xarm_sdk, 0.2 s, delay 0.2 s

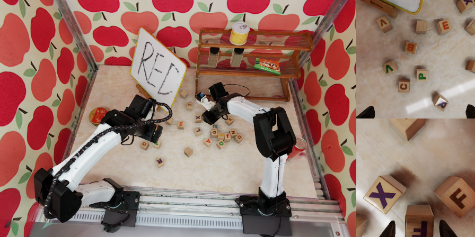R 401 -89 38, 25 26 -93, 72 -69 0, 49. L 245 175 184, 39 -15 -91, -37 -93 0, 95. Camera -149 27 955, 50 3 -86, 5 -100 -1
right.set_servo_cartesian([400.7, -88.6, 38.0, 179.8, -21.1, 46.4])
right.set_gripper_position(438)
left.set_servo_cartesian([245.1, 174.9, 184.3, -180.0, -24.8, -21.5])
left.set_gripper_position(850)

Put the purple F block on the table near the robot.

right.set_servo_cartesian([400.2, -90.4, 24.8, 179.9, -20.1, 45.4])
right.set_gripper_position(429)
left.set_servo_cartesian([244.9, 174.9, 184.2, -180.0, -24.8, -21.5])
